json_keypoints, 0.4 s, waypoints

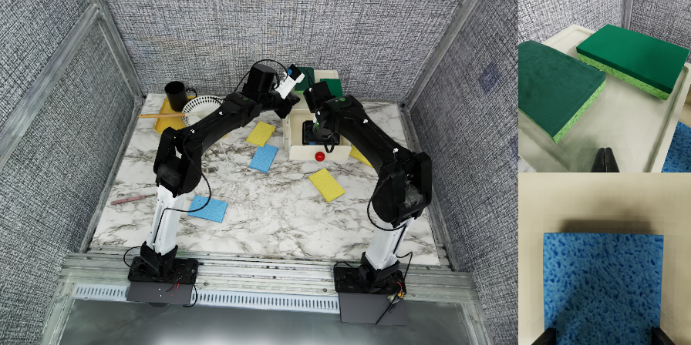R 398 -150 174, 39 -1 -92, 0 -100 1, 62. L 508 -78 238, 53 -74 -42, -82 -58 -2, 0. Camera -200 6 900, 54 3 -84, 5 -100 0
{"right": {"points": [350.3, -148.4, 284.6, 397.4, -109.0, 173.7, 397.8, -190.6, 174.9]}, "left": {"points": [444.6, 11.1, 288.5, 499.8, -83.3, 237.9, 516.2, -71.8, 238.2]}}

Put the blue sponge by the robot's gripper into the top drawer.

{"right": {"points": [348.0, -148.8, 288.3, 395.9, -127.9, 178.3, 396.5, -168.9, 178.4]}, "left": {"points": [444.0, 11.3, 278.8, 498.2, -81.5, 224.5, 514.4, -69.9, 224.5]}}
